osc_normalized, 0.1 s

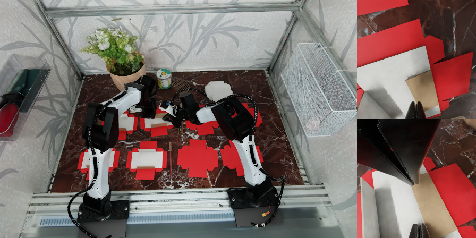R 424 42 16, 26 80 -54, 95 -32 -2, 2. L 434 100 42, 15 -17 -97, 96 -20 18, 0. Camera -154 3 903, 54 -3 -84, -8 -100 -2

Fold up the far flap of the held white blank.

[0.000, 0.000, 0.000, 0.000, 0.000, 0.000, 0.96, -0.003, 0.000, 0.002, -0.010, -0.013, 0.000, 1.00]
